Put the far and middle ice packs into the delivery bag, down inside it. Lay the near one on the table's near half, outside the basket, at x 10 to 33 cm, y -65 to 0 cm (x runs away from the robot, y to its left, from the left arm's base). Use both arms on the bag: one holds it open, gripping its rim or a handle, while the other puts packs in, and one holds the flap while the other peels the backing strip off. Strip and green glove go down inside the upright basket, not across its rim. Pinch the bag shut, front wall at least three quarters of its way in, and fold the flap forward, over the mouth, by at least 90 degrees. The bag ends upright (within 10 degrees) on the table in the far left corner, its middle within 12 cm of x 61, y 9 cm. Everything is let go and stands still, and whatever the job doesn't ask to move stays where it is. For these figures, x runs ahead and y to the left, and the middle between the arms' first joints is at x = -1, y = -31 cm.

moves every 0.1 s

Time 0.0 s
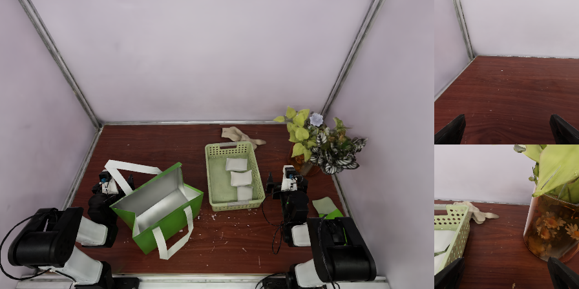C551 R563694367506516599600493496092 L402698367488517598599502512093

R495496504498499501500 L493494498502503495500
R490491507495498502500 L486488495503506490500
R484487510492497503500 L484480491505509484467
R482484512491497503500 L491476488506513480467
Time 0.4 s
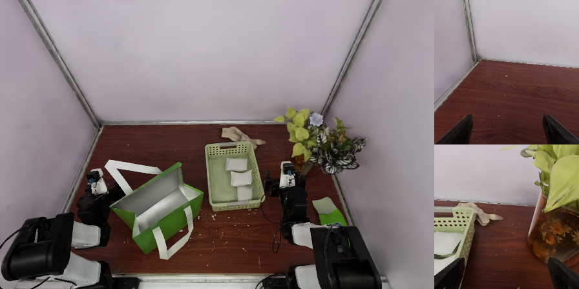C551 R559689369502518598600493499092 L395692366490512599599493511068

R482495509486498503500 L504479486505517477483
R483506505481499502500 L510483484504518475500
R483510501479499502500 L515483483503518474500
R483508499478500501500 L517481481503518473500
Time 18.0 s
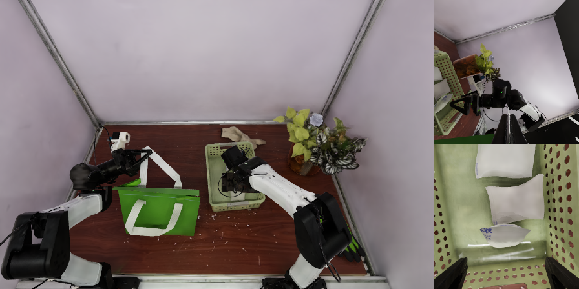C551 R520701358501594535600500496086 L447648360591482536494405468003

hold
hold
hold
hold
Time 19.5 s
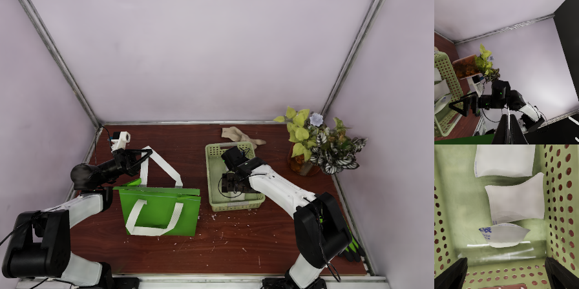C551 R521703357501594534600500496086 L447649360591481537493405468003

R499533503 L501523489
R497537507499499501500 L501524485497501501497
R496536510 L501518478
R495532512 L501512475
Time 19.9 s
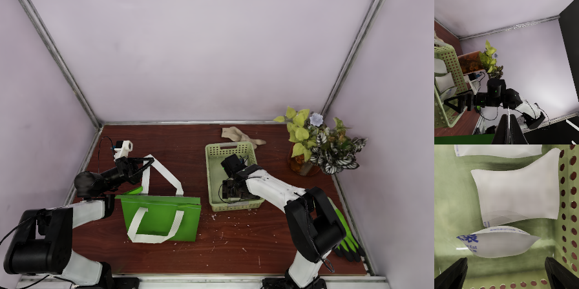C551 R521714356503595531600498496086 L447657357591483538493404474003

R494527512502499502500 L501501487503501501497
R495522511502499502500 L501493500505501501497
R497520508 L501490511504501501497
R499515506 L501492510503501501497
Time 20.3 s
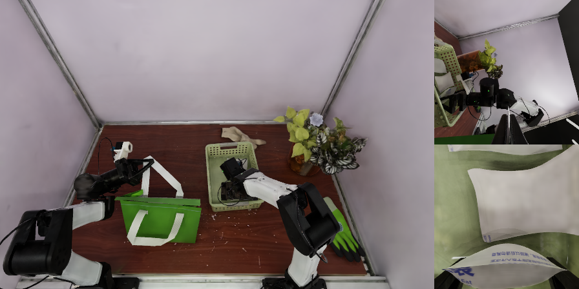C551 R520719358502594533600499497086 L448656357591482537492404472003

R499510505 L501494509
R499507505 L501497509
R500506504 L501498510
R500506503 L500498510
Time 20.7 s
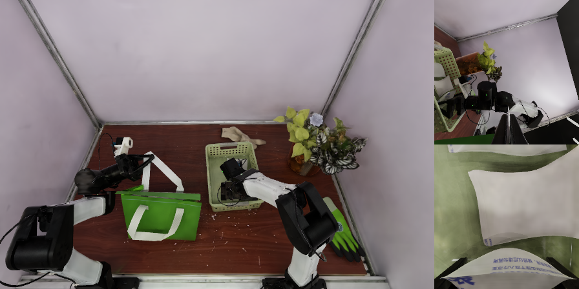C551 R520720359502594534600499497086 L448654359591482536492405471003

R500506503 L500498509
R500506502 L500497510
R499503501 L501498510
R498501501500500501460 L501499507
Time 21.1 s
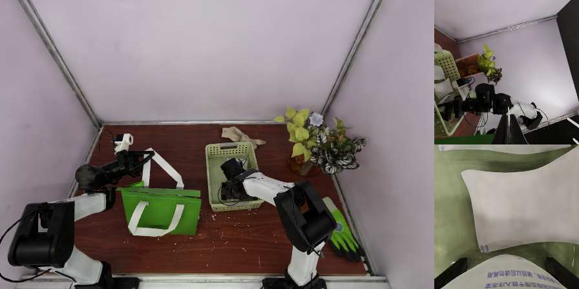C551 R520722359502594533600499497076 L448653362591482536492405471003

R498500500500500501460 L501501504
R499500500500500501460 L500501502
R500500500500500501464
R500500500500500501467
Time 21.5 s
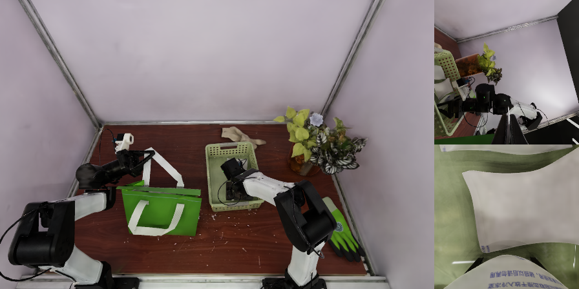C551 R520722359501594533600500497048 L448653362591482536492405471003

R499500500500500500467
R500500500500500500467
R500499500
R500500500
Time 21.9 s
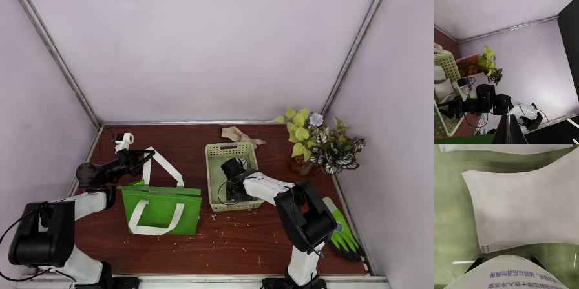C551 R520722359501594533600500497048 L448653363591482536493404471003

hold
hold
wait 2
R500486499497500500490
R499472498494500500490
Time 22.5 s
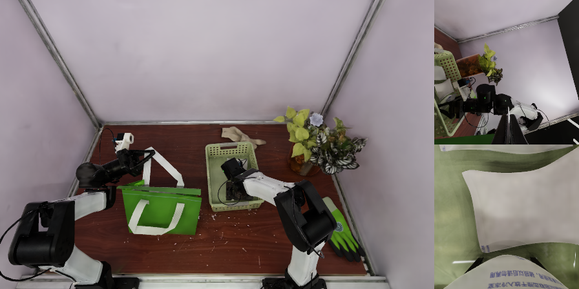C551 R520721359501595531600500497048 L448653363591482536493405471003

R499458497491500500490
R500450498491500500490
R506446491490499500490
R513444483489498500490
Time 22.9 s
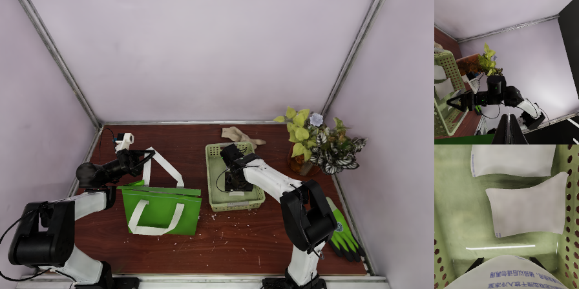C551 R519708361500597524600501497048 L448653363592482536493404471003

R526445469490498500490
R536443459492497501490
R541455455493497501490
R540469456493497500490
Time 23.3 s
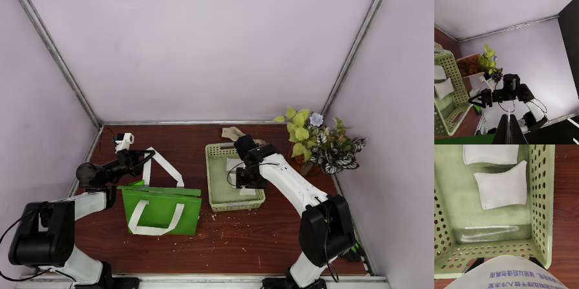C551 R529693353497598519600503497048 L448653363592482536493404471003

R538486456491496499490
R535501458489496498490
R534506462490496498490
R533509465491497499490
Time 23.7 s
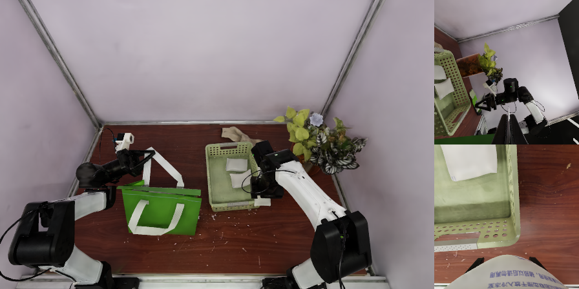C551 R540694341499600509600501498048 L448653363592482536493404471003

R522504475495497500490
R521507477495497500490
R522510477495496500490
R528516473494497500490
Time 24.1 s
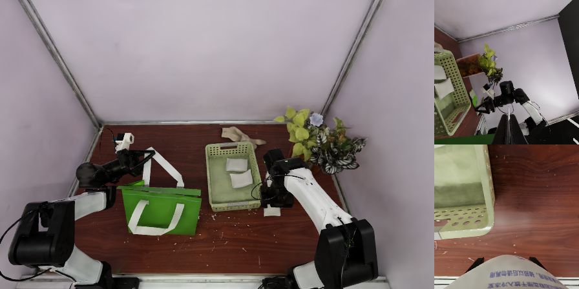C551 R549700334500600501600500498048 L448653363592482536493404471003

R520510481497497500490
R516513484497496500490
R515518487497496501490
R519524484495497500490
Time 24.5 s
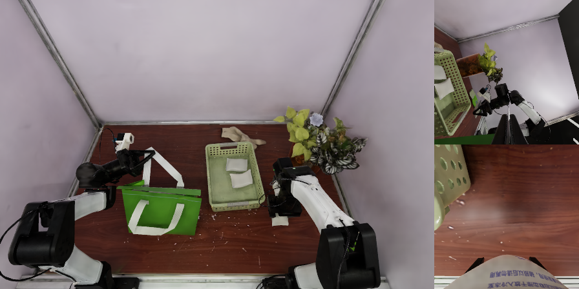C551 R555707328500600495600500499048 L448653363592482536493404471003

R514517488496497500490
R506516495497497501490
R502517499496497501490
R501520498494498500490
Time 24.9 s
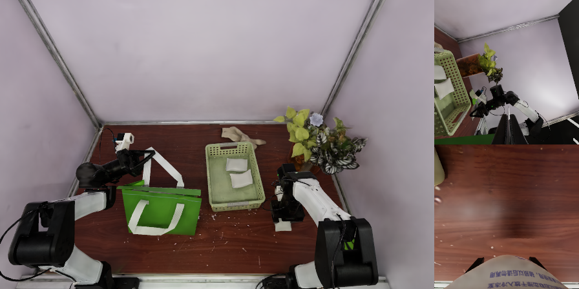C551 R558713326500600490600500501048 L448653363592482536493404471003

R500514497495499500490
R500510498497499500490
R500508497497499500490
R500509496496499500490
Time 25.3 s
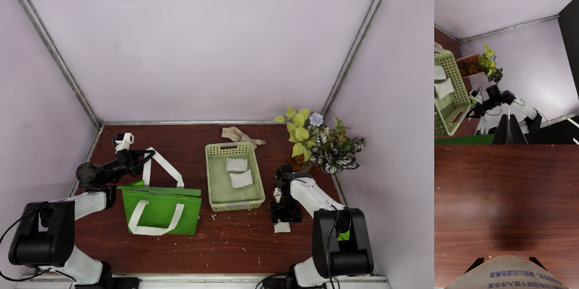C551 R558717327501599487600500502048 L448653363592482536493404471003

R500509495496500500490
R500508495496500500490
R500507495496500500490
R500507495496500500490
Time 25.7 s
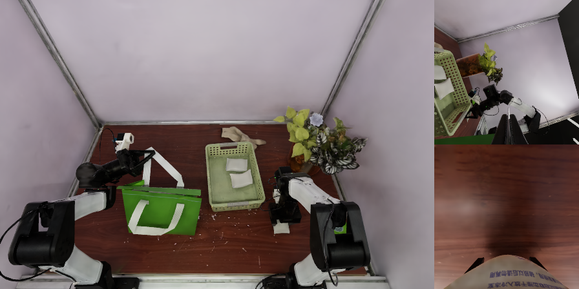C551 R558720327501599485600500502048 L448653363592482536493405471003

R500504495496500500490
R500501495
R500499495
R500499495
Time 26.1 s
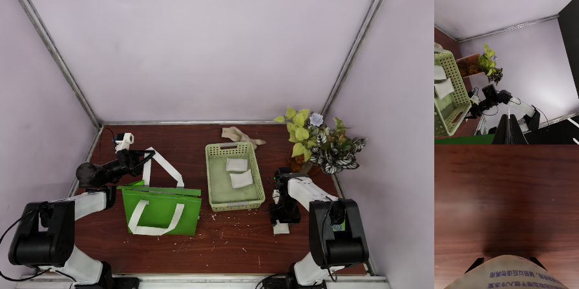C551 R558722327501599484600500502048 L448653363592482536493405471003

R500498495
R500498495
R500498495
R500498495
R500498495
R500498495
R500499496
R500499497
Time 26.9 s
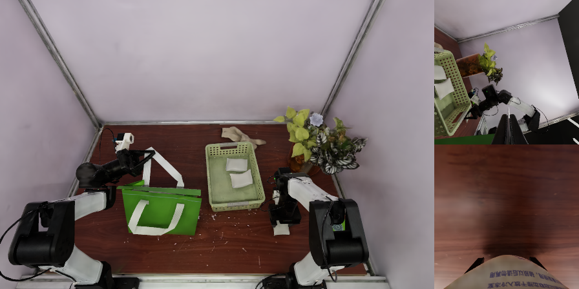C551 R558721326501598482600500502048 L448653363592482536493405471003

hold
hold
hold
R500500504
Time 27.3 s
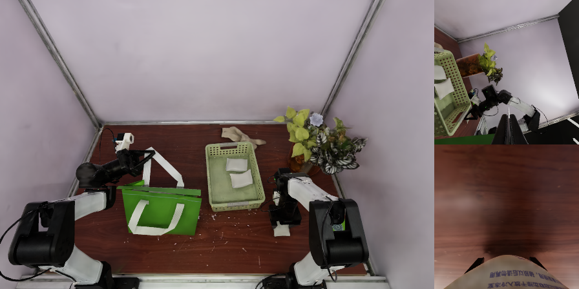C551 R558721324501598480600500502048 L448653363592482536493405471003

R500500504
R500500504
R500500504
R500500504
R500500504502500500529
R500500504502500500529
R500500503502500500523
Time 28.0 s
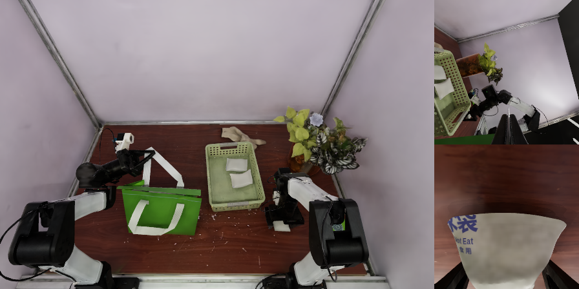C551 R558721325501598481600500502076 L448653363592482536493405471003

R500500502
hold
hold
R499476500
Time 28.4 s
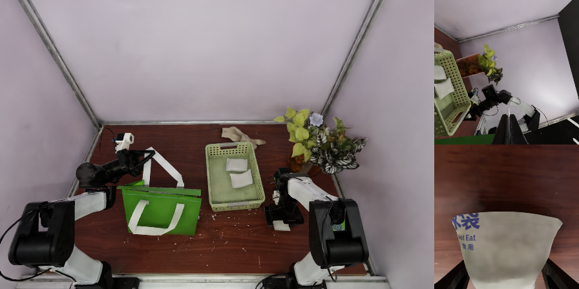C551 R558721326501598482600500502076 L448653363592482536493405471003

R499453499501499501500
R492447498507496504500
R485454492512492507500
R474470482512489510462
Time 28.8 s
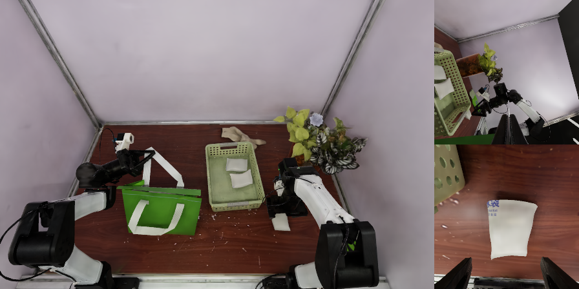C551 R556705329497600497600503505067 L448653363592482536493405471003

R465478481512487511462
R458484482512486512481
R456485484512487513500
R467491490509491510500
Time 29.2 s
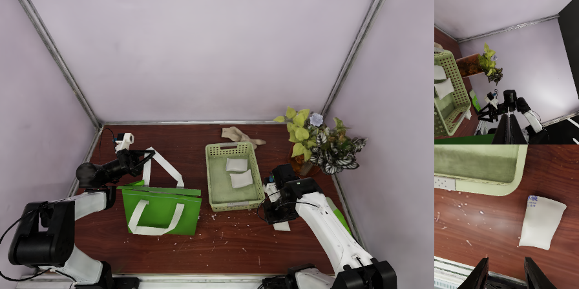C551 R544698324485598511597512523039 L448653363592482536493405471003

R466491492509493511500
R463490493511493512500
R467492494509494510500
R465488494511493512500
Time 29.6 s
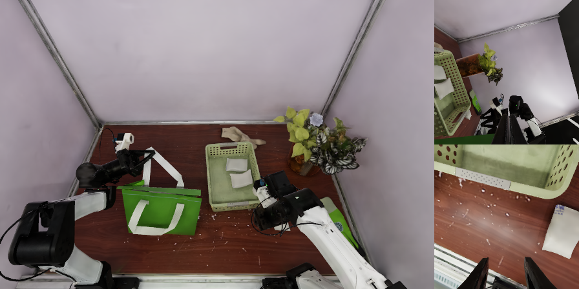C551 R535694321475595520592518534039 L448653363592482536493405471003

R463487495512493513500
R467490495510494511500
R465486495511494513500
R463484496512493514500
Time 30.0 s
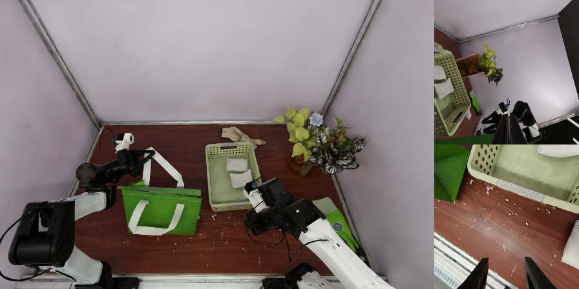C551 R525690318463589527586522545039 L448653363592482536493405471003

R468488496510494512500
R466484496511494513500
R462482496512493514500
R468485497511494512500
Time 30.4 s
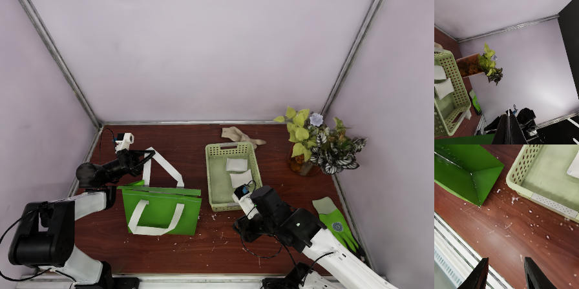C551 R514685314450581530577527557039 L448653363592482536493405471003

R467482497512495514500
R465480497514495515500
R469483497512495513500
R467479498513495515500
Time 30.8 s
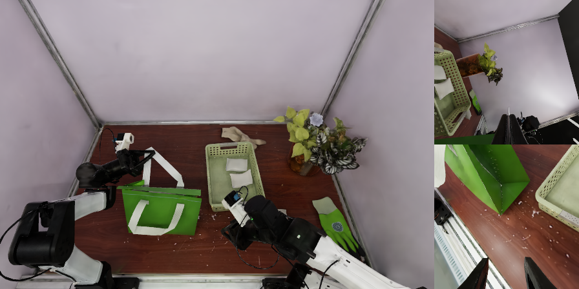C551 R506681311438572532568529567039 L448653363592482536493405471003

R464477498515495517500
R469480497513496515500
R467477496514496517500
R468474498514497517500
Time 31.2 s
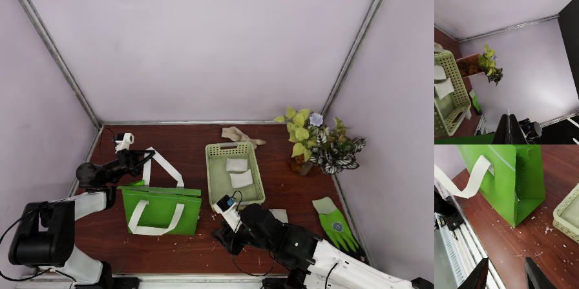C551 R497677308428561534559528576039 L448653363592482536493405471003

R470476497513496516500
R472477499512497516500
R475479501512498516500
R477482499511498514500
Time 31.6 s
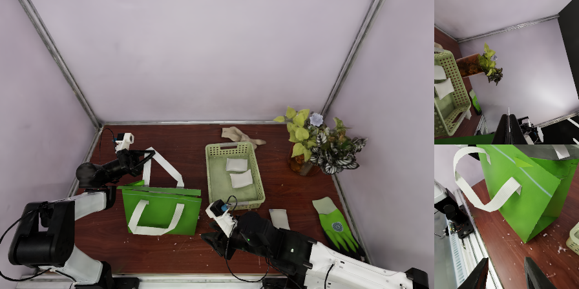C551 R490674306420549534551527582039 L448653363592482536493405471003

R479482499511498513500
R483483500509499511500
R486486501509499510500
R487488501509499510500
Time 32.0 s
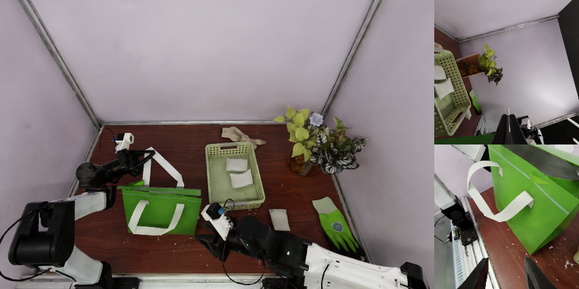C551 R486671305416541535547524585039 L448653363592482536493405471003

R487490501509499510500
R486490500509498510500
R486488500509498511500
R488488500508499510500
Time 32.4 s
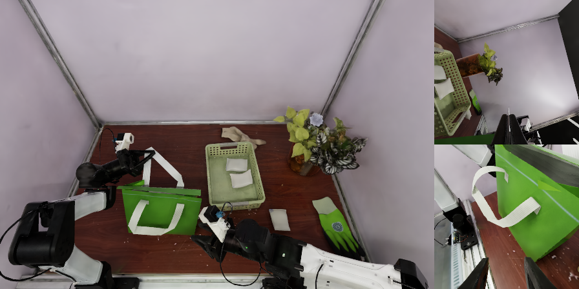C551 R483671305413535535544522587039 L448653363592482536493405471003

R492488500506500508500
R494488500504500507500
R496490501503501505500
R497492500503501505500
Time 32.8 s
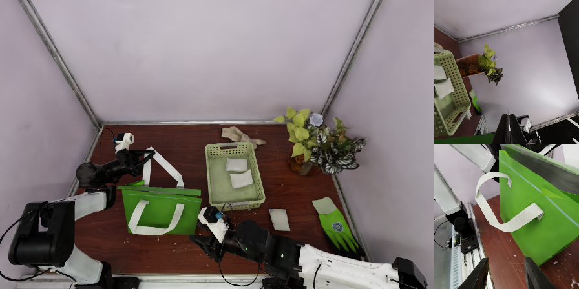C551 R482670305412531535543521588039 L448653363592482536493405471003

R497493500503501504500
R497495500502501504500
R499496501
R499498501
